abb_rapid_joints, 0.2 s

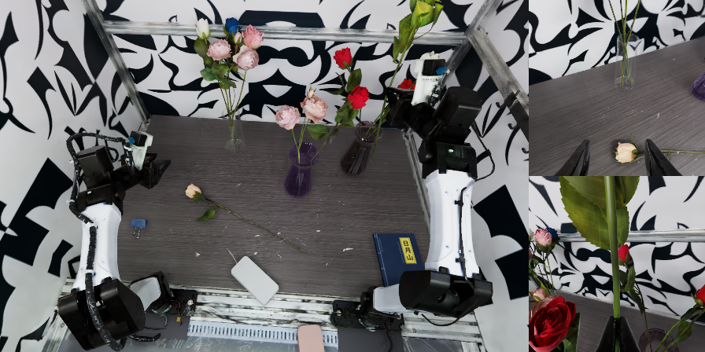R joints -8 84 98 -24 -30 4, 443 -279 459, 92 37 -16, 35 -93 -14, 2. L joints 24 64 56 -26 42 26, 337 325 263, 82 -39 -42, -43 -90 1, 46. Camera -121 -2 928, 54 3 -84, 6 -100 1
T_ROB_R: MoveAbsJ [-8.2,84.1,97.8,-24.3,-29.7,3.6], vmax, fine, tool0;
T_ROB_R: g_MoveTo 2.3;
T_ROB_L: MoveAbsJ [24.0,64.4,56.0,-26.1,42.2,26.1], vmax, fine, tool0;
T_ROB_L: g_MoveTo 46.1;

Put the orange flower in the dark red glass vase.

T_ROB_R: MoveAbsJ [-8.3,88.4,103.2,-16.2,-28.4,6.1], vmax, fine, tool0;
T_ROB_R: g_MoveTo 0.0;
T_ROB_L: g_MoveTo 46.2;
